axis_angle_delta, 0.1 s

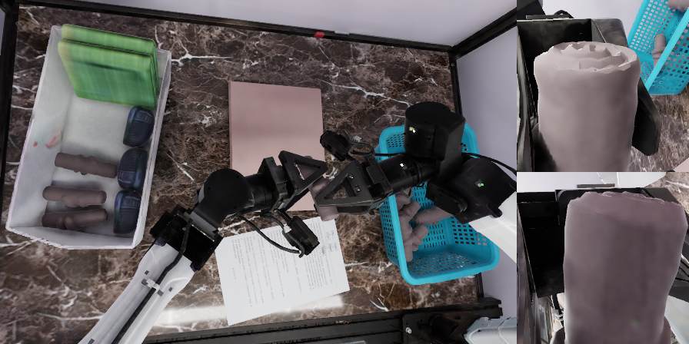R 304 -6 246, -34 91 -24, -24 -33 -91, 36. L 347 2 223, 25 -96 -9, -34 1 -94, 66. Camera 289 202 702, 13 -22 -97, -2 -98 22

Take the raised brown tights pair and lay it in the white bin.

right position: 0.0 0.0 -0.1; rotation: -0.76 0.63 -0.17 0.1; gripper: 0.0
left position: 0.0 0.0 0.0; rotation: 0.62 0.79 -0.01 0.1; gripper: 2.3
